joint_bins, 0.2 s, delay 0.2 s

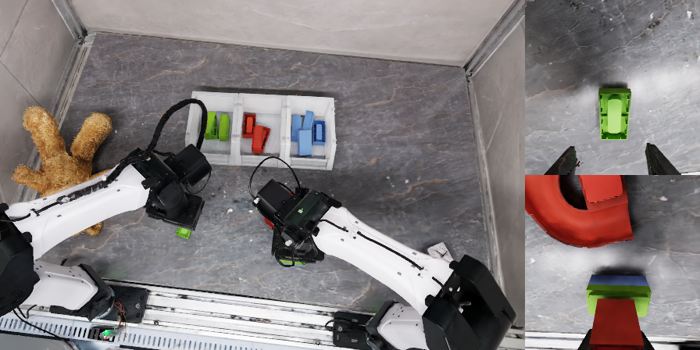R joints 54 87 56 -59 -1 54, 144 -103 78, -2 2 -100, -2 -100 -2, 31. L joints -37 86 53 -57 0 -27, 194 153 67, 0 0 -100, -19 -98 0, 56. Camera -28 -41 878, 39 3 -92, 11 -99 2

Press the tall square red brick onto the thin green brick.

128 128 128 128 128 128 51 128 128 127 128 129 128 152
